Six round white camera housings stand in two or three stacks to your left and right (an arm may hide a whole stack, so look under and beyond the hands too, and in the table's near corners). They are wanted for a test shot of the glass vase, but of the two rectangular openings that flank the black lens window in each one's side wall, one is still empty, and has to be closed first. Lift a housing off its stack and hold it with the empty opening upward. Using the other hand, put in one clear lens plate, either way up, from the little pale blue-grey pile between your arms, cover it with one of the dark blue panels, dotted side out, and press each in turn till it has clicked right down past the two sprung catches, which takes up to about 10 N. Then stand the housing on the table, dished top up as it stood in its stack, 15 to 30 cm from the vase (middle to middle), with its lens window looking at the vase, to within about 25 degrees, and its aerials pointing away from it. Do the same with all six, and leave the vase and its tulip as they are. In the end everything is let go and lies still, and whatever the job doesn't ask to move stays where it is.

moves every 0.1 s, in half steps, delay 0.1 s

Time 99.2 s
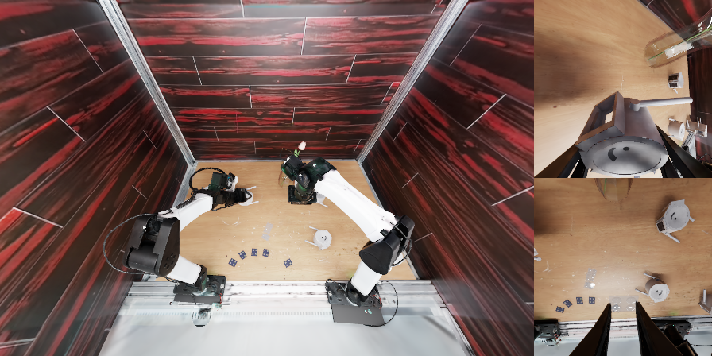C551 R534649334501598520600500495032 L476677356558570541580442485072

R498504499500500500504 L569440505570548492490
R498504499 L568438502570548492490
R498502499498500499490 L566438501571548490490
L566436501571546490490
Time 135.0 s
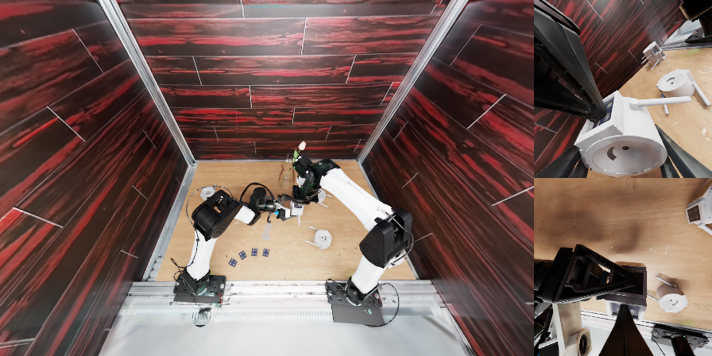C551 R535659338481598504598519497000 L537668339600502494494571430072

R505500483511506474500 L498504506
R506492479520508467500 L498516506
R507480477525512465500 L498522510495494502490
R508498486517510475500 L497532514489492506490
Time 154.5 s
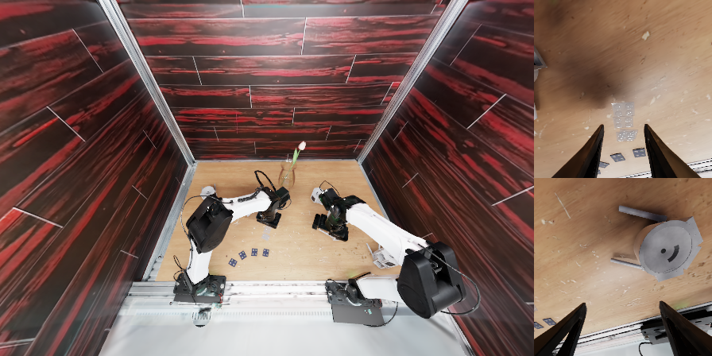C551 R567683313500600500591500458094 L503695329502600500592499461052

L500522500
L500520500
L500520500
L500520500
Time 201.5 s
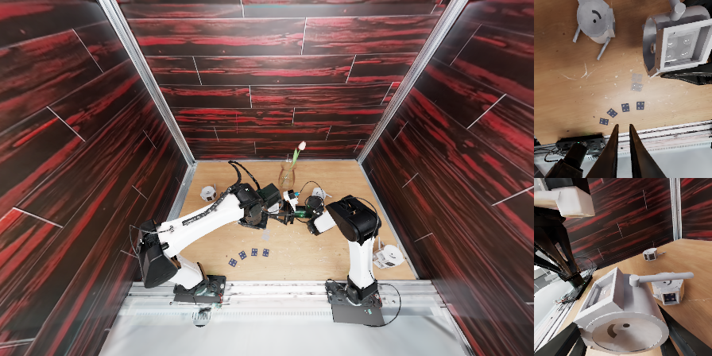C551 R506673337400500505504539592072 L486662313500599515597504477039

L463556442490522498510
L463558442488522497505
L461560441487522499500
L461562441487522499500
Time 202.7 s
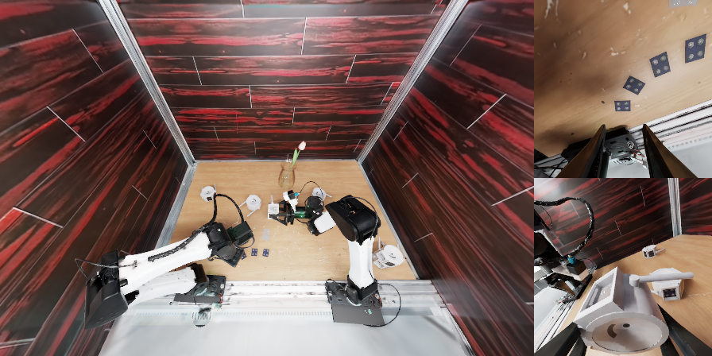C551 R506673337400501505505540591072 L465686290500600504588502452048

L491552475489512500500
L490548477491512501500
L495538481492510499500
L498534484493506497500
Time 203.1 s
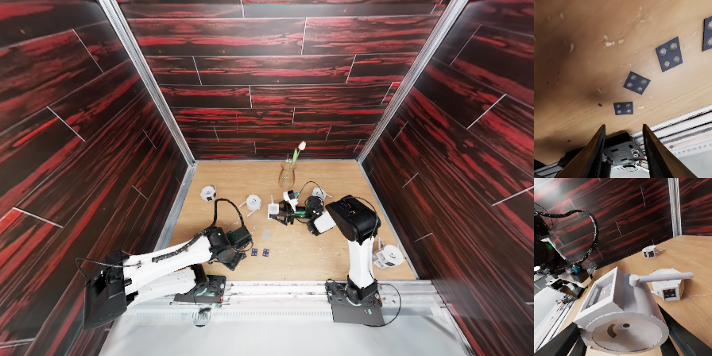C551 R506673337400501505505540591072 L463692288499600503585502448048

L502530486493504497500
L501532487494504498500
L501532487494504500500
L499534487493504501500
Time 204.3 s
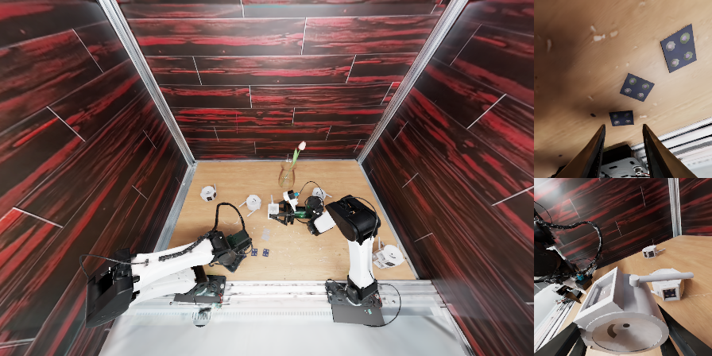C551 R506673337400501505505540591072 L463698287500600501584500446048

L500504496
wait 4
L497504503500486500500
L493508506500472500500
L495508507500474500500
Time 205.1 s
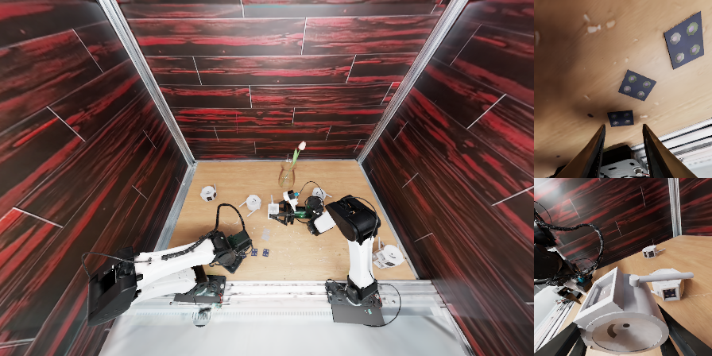C551 R506673337400501505505540591072 L463699286500600500585500448048

L498510506500478500500
L500514504500486500500
L498514504500490500500
L500512504500492500500
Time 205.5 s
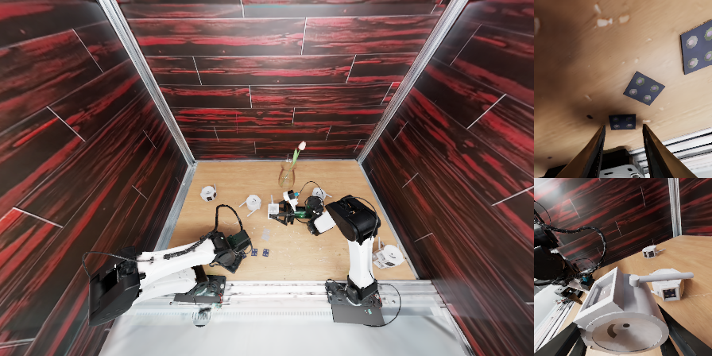C551 R506673337400501505505540592072 L462701286499600499588500453048

L502508505501492498500
L500506504501494498500
L498504504500494500500
L498504504500494500500
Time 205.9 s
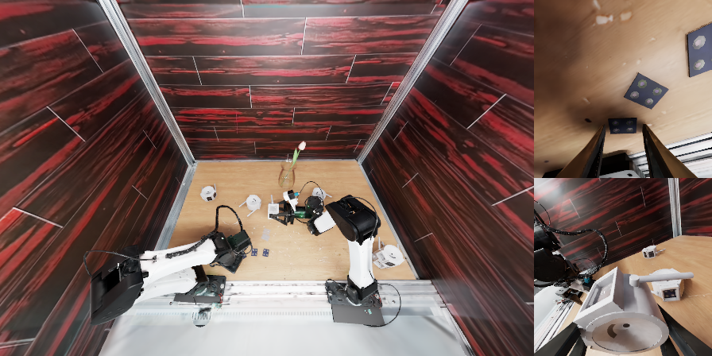C551 R506673337400501505505540592072 L462701286500600499589499454048

L498504504
L498504504
L498504504
L498504504
L498504504
L499504502502496501476
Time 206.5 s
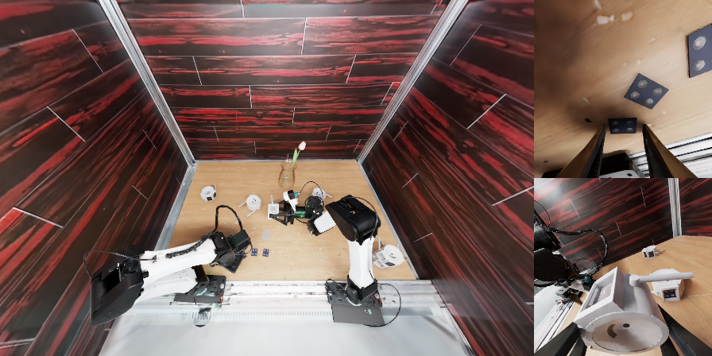C551 R506673337400501505505540592072 L462701286500600499589499454048

L498504504502496501476
L499504502502496501487
L497504501500496500493
L498504499500496500493
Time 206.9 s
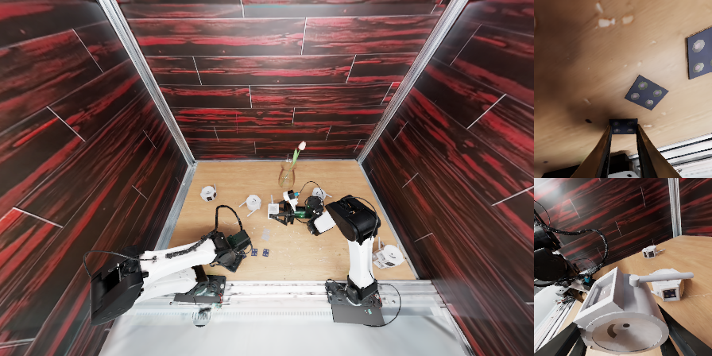C551 R506673337400501505505540592072 L463701287500600499589499455032

L497504501500496500493
L497504501
L498504499
L498504499
L498504499
L498504499
L497504501
L498504499
L498504499
L502470505502496501490
L509436510504492500490
L531402530507486499490
L553384550512482498490
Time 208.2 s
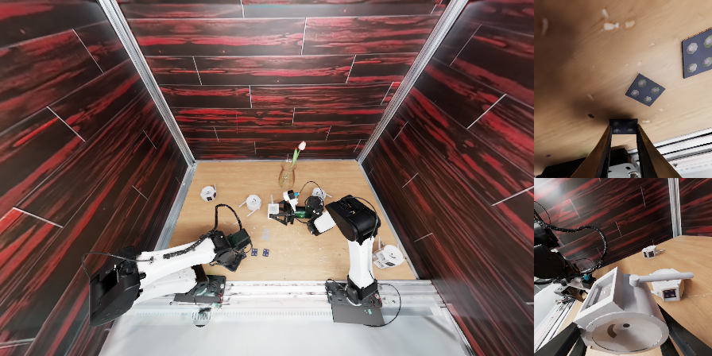C551 R506673337400501505505540592072 L465695289502600501591498458032

L560388559511480500490
L559402563508478506490
L558410565510478506490
L563412569510476506490
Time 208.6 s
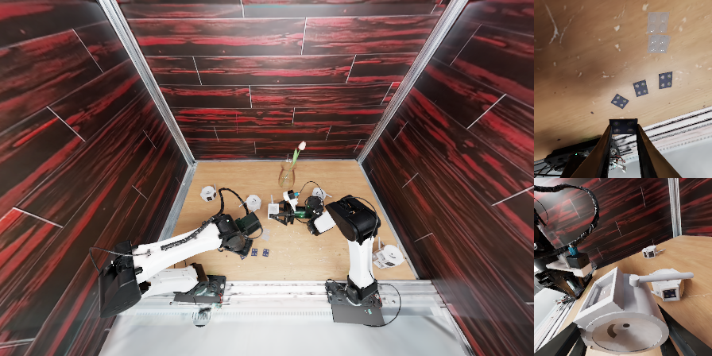C551 R506673337400501505505540592072 L478678300505600507594497466032

L566414572511476505490
L569416576511476505490
L559430567511478505490
L547440558510482506490
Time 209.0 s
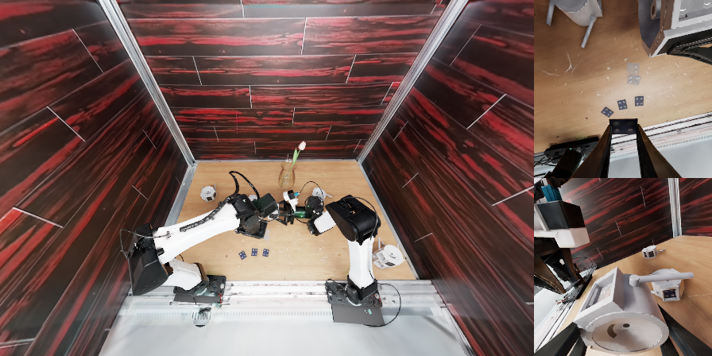C551 R506673337400501505505540592072 L492666312506599513597497476032

L539448553508482506490
L521464534506488507490
L523468540507488505490
L527468546508486506490
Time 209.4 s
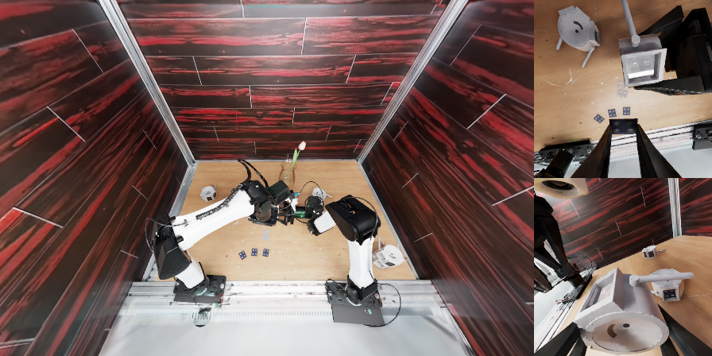C551 R506673337400501505505540592072 L499660319505599515598498482032

L539462557509484504490
L528470548509486504490
L513488542507488505490
L505502536506488507490
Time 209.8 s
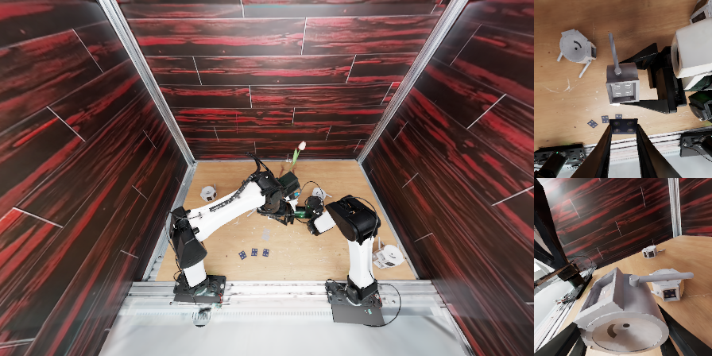C551 R506673337400501505505540592072 L506656326505598519599498487032

L507506540507488505490
L510506539507490503490
L508500533507492503490
L506498528506494500490
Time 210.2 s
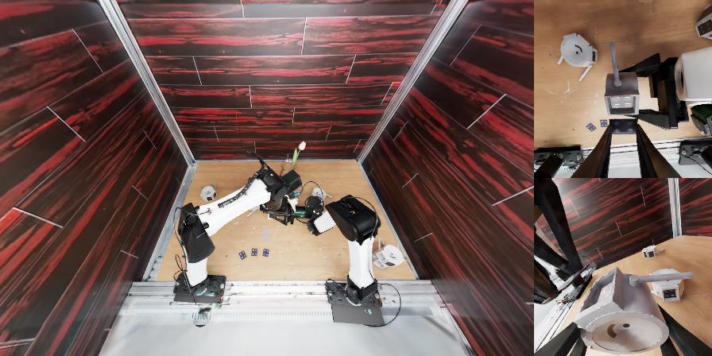C551 R506673337400501505505540592072 L508659330502598519600500491032

L503500525506496500490
L498506521506496500490
L498510521506496500490
L497516518
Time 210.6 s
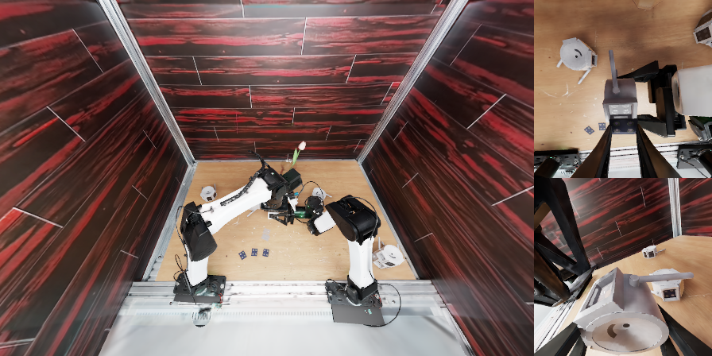C551 R506673337400501505505540592072 L509660332503598520600499492032

L497514518
L498506516
L497502514
L495502511
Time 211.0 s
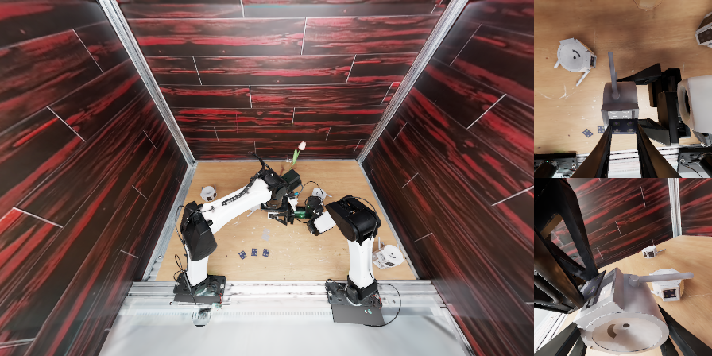C551 R506673337400501505505540592072 L509661333503598521600498492032

L494502510
L494500510
L494500510
L494500508
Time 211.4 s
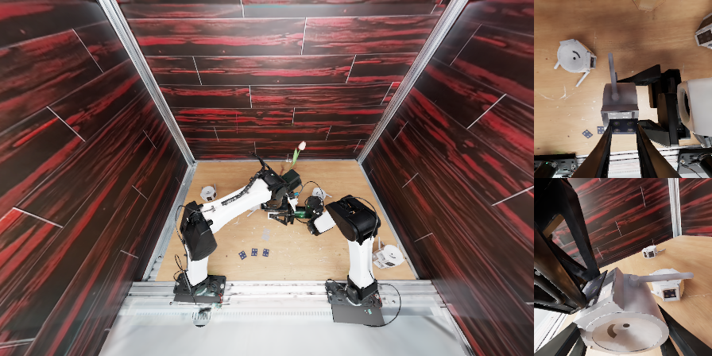C551 R506673337400501505505540592072 L508662333503598521600499493032

L498500506
hold
hold
hold
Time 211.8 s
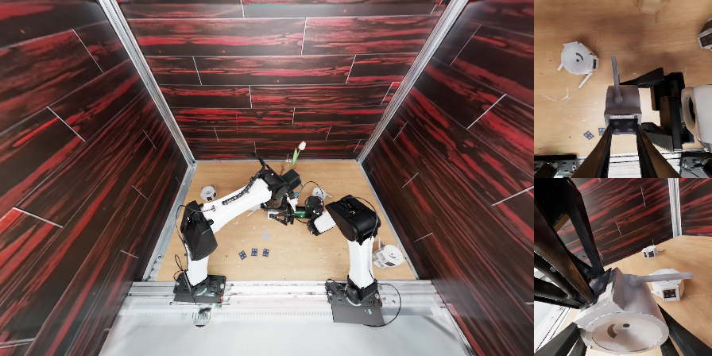C551 R506673337400501505505540592072 L508662334501598522600500493032

hold
L502496501
L502496501
hold
hold
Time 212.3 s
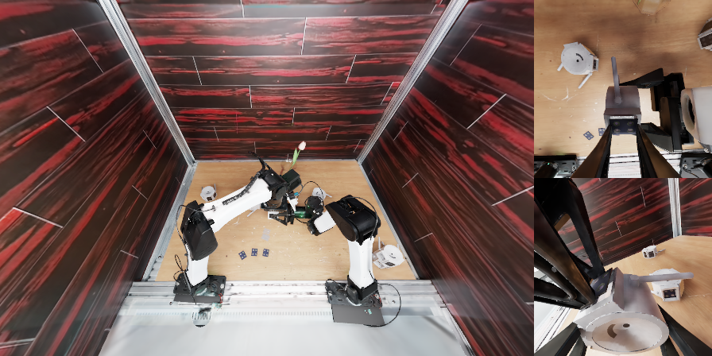C551 R506673337400501505505540592072 L508662334502597523600500493032

hold
hold
hold
L500500500500500500514
L500500500500500500507
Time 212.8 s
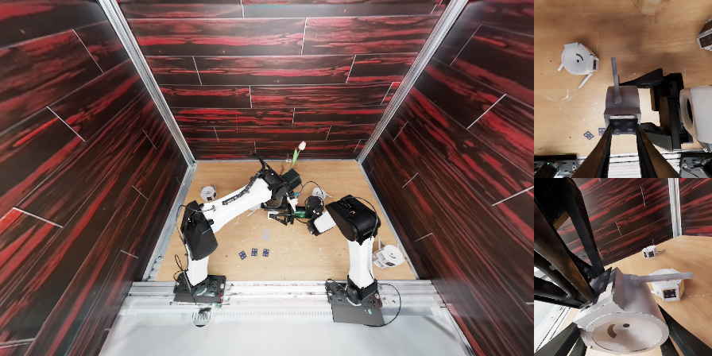C551 R506673337400501505505540592072 L508662334501597522600500493034

hold
hold
hold
hold
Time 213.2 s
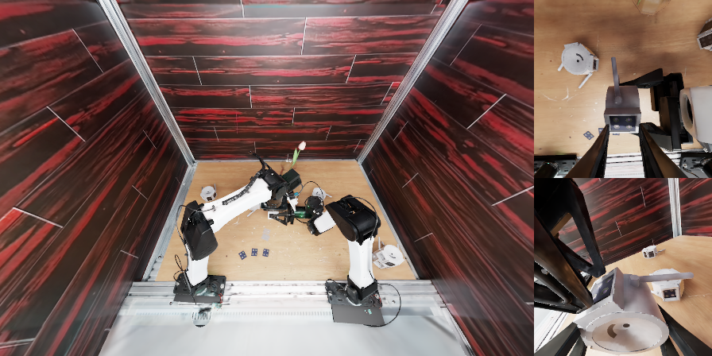C551 R506673337400501505505540592072 L508662334501597522600500493038

hold
L498500499
L496498498
L496498498500500500461
L496498498500500500462
L496498498500500500485
hold
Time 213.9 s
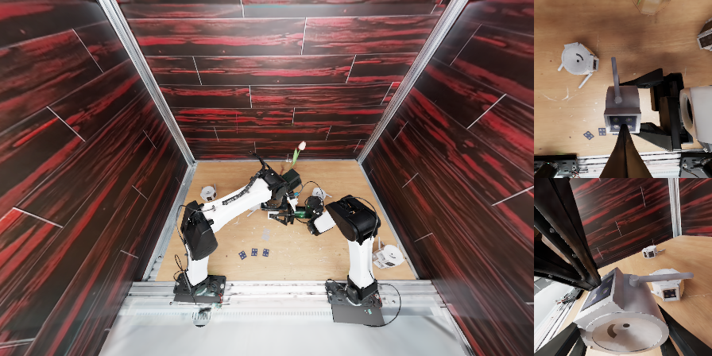C551 R506673337400501505505540592072 L508662334501597522600500493000

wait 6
L497500497
L498500495
L500498496
L501496498
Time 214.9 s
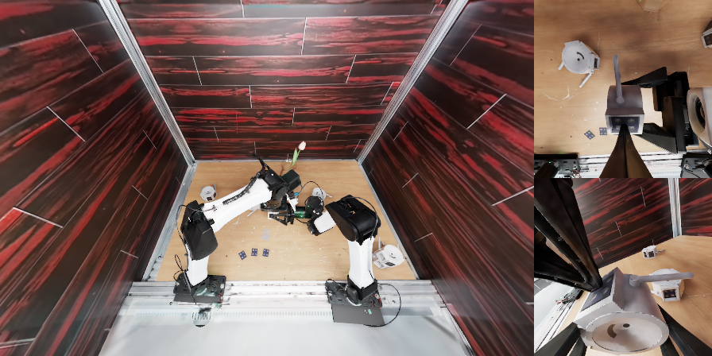C551 R506673337400501505505540592072 L507663334500598521600501493000

L502494501
L502496501
L506498502
L505500504
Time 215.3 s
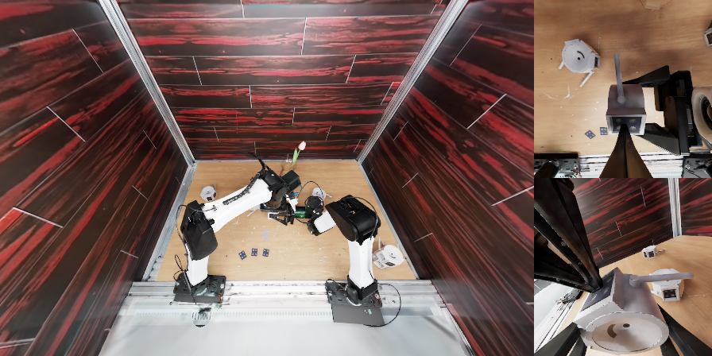C551 R506673337400501505505540591072 L507663334500598521600502493000

L505502504
L505504504
L504508506
L506510507
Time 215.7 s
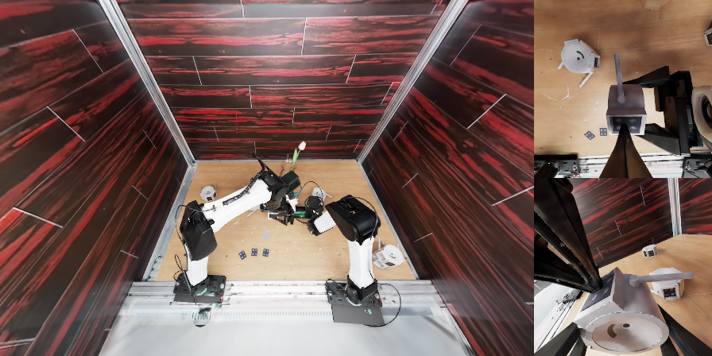C551 R506674337400501505505541591072 L507664334500598522600501493000

L505518509
R500496500 L505526509
R500494500 L506536511499504482500
R500492500 L510548513498508469500
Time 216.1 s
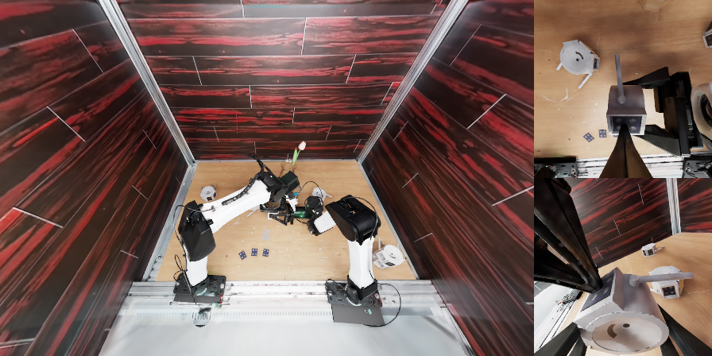C551 R506675337400502506506543590072 L507665334503597523600498493000

R501488498507498503490 L510554513496508472500
R501482498509498504490 L509560515495506485500
R500480496509496504490 L507568514494504498500
R499480493510494506490 L504580512495504502500
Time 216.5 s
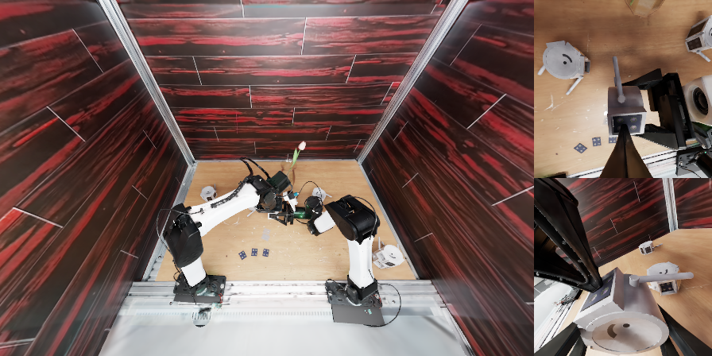C551 R507677338400504508509546588072 L507667336518595524598484490000

R495476491512494507490 L496586509493502506500
R494470489515492506490 L494588508490502509500
R492464488517492507490 L493586508489500511500
R492460488519492508490 L493582506489500511500
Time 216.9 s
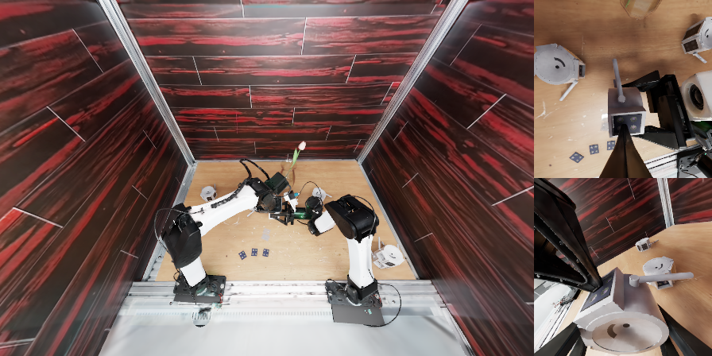C551 R508679339401505509511548587072 L508669337521595525598482489000

R492460488519492508490 L493588506490500513500
R492458488520490510490 L491592507490500513500
R492456488521490511490 L491596507490498513500
R490454487523490512490 L491598507490498513500
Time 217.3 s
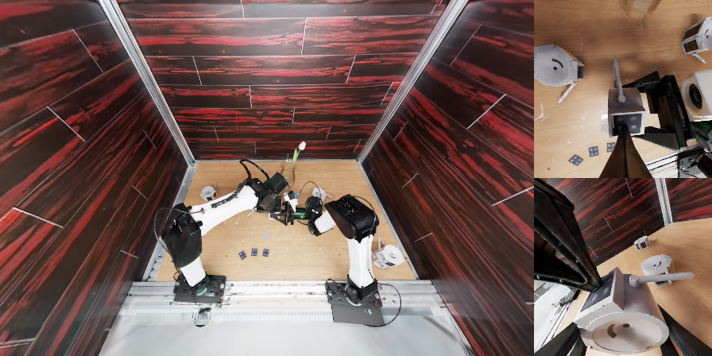C551 R508680339401507510512551585072 L508670337522594526597481489000

R491450485526490511490 L489596506488498514500
R489448485528488511490 L488594504487498516500
R488446482530488512490 L488592502487498516500
R488446482530486512490 L487592499472500516500
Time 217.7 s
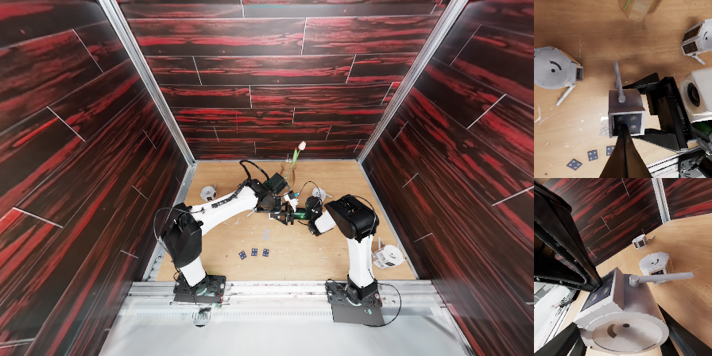C551 R508681339401508511514552584072 L508671338522594526597480488000

R488446482530486512490 L488592497458504519500
R488446482530486512490 L487592495446506521500
R487446479530484512490 L487590490442508521500
R484444476530482512490 L484590487453506520500
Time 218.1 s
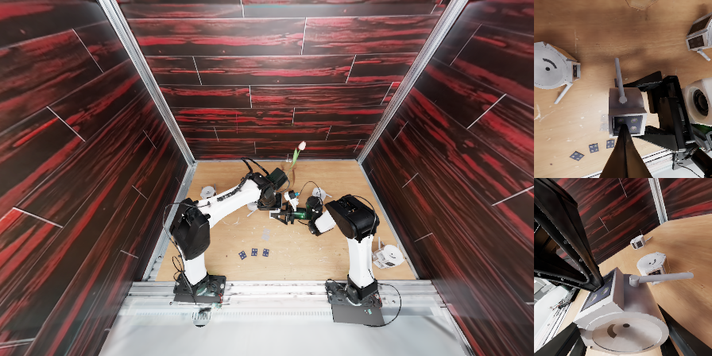C551 R509681340401508513515552584072 L508671339521597511597480490000

R484444476530482512490 L485588485466504519500
R484444476530482512490 L484588487477502519500
R486444477531484513490 L486588488480502518500
R489444480531486513490 L489588491482502518500
